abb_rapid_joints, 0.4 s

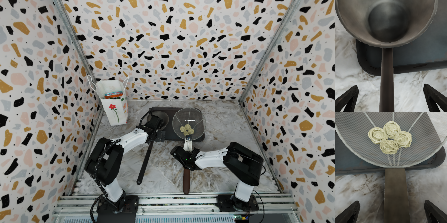R joints 56 105 48 -5 45 53, 295 -69 39, 76 -12 -64, -14 -99 1, 93. L joints -29 98 61 -26 -10 -19, 361 133 84, 47 -8 -88, -15 -99 1, 93. Camera -122 70 901, 64 -2 -77, -2 -100 2
T_ROB_R: MoveAbsJ [56.5,105.5,47.5,-5.4,44.5,53.4], vmax, fine, tool0;
T_ROB_R: g_MoveTo 93.0;
T_ROB_L: MoveAbsJ [-29.4,98.2,61.2,-26.1,-10.0,-18.8], vmax, fine, tool0;
T_ROB_L: g_MoveTo 93.0;

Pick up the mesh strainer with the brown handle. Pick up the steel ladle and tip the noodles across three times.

T_ROB_R: MoveAbsJ [55.8,107.7,44.1,1.3,43.4,51.7], vmax, fine, tool0;
T_ROB_L: MoveAbsJ [-29.0,99.5,57.9,-21.2,-10.3,-17.6], vmax, fine, tool0;
